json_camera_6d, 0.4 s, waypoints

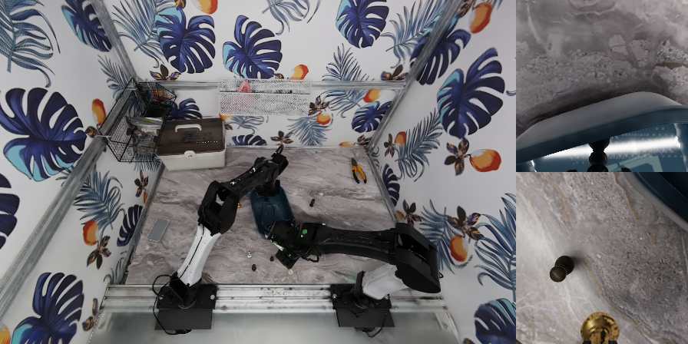R 102 312 804, -15 51 85, 67 -58 47, 10. L 42 100 978, 2 46 89, 100 6 -5, 27. Camera 887, 0 -62 -78
{"right": {"position": [0.102, 0.312, 0.804], "rotation": [-0.730, -0.635, 0.252, 0.667, -0.580, 0.467], "gripper": 0.010}, "left": {"position": [0.042, 0.100, 0.978], "rotation": [0.081, -0.885, 0.459, 0.997, 0.065, -0.051], "gripper": 0.027}}

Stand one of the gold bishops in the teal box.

{"right": {"position": [0.095, 0.204, 0.815], "rotation": [-0.574, -0.746, 0.338, 0.810, -0.456, 0.368], "gripper": 0.006}, "left": {"position": [-0.011, 0.053, 0.931], "rotation": [0.156, -0.880, 0.448, 0.987, 0.126, -0.095], "gripper": 0.030}}
